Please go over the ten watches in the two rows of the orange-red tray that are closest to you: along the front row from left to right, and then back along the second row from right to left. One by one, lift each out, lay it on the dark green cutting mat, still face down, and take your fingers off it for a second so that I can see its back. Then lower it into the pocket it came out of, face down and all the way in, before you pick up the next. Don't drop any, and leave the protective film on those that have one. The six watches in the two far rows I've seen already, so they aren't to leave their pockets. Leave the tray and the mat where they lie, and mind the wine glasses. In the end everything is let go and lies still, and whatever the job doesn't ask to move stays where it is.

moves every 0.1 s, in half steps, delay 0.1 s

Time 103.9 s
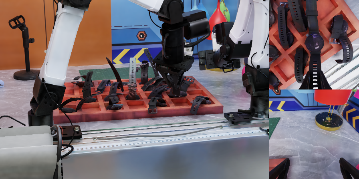C517 R573591635501543590600495502096 L532593556506593535587512452019

L503512494
L506520491
L506524489500502500500
L506522491
L505516497
L506514501
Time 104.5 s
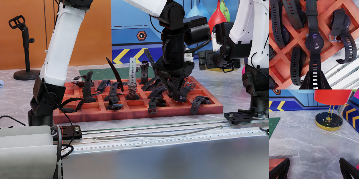C517 R573591635501543590600495502096 L532597554506594535587513452019

L506512503
L506518501
L506522499
L506522499
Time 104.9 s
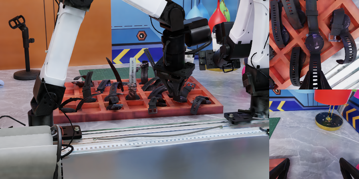C517 R573591635501543590600495502096 L533598554506593537586514452019

L506512499
L506502499
L504502499
hold
